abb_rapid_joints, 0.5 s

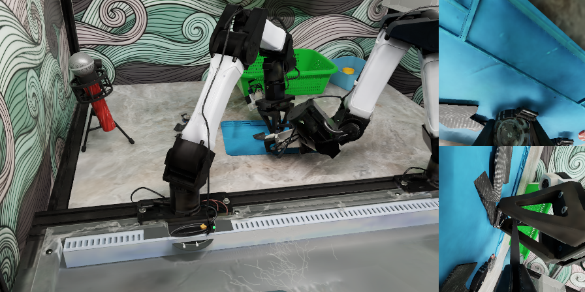R joints 72 110 35 31 65 -63, 252 -31 49, 96 1 -28, 27 25 93, 8. L joints -40 133 108 -69 11 -69, 304 3 22, -19 -10 -98, 48 -88 -1, 36. Camera -662 364 557, 84 -17 -51, -18 -98 2
T_ROB_R: MoveAbsJ [71.5,109.8,35.5,30.7,65.4,-63.4], vmax, fine, tool0;
T_ROB_R: g_MoveTo 8.5;
T_ROB_L: MoveAbsJ [-40.4,133.1,107.8,-69.2,11.4,-68.7], vmax, fine, tool0;
T_ROB_L: g_MoveTo 35.7;

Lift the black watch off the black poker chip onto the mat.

T_ROB_R: MoveAbsJ [71.2,108.5,37.0,28.8,64.7,-63.9], vmax, fine, tool0;
T_ROB_R: g_MoveTo 0.0;
T_ROB_L: MoveAbsJ [-40.5,134.3,106.4,-66.7,11.4,-68.8], vmax, fine, tool0;
T_ROB_L: g_MoveTo 31.3;
